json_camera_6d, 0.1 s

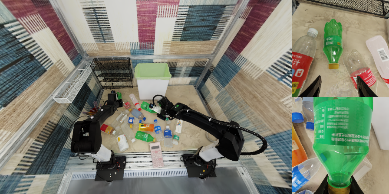R 106 128 729, -26 21 94, 43 -85 31, 29. L -255 50 840, -7 -12 99, 98 -20 4, 57. Camera 795, -1 -62 -78
{"right": {"position": [0.106, 0.128, 0.729], "rotation": [-0.866, -0.484, -0.126, 0.429, -0.849, 0.308], "gripper": 0.029}, "left": {"position": [-0.255, 0.050, 0.840], "rotation": [-0.193, -0.973, -0.130, 0.979, -0.199, 0.041], "gripper": 0.057}}

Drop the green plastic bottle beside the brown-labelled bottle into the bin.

{"right": {"position": [0.110, 0.078, 0.702], "rotation": [-0.790, -0.586, -0.178, 0.530, -0.800, 0.280], "gripper": 0.000}, "left": {"position": [-0.260, 0.048, 0.848], "rotation": [-0.236, -0.972, 0.020, 0.972, -0.236, 0.021], "gripper": 0.056}}
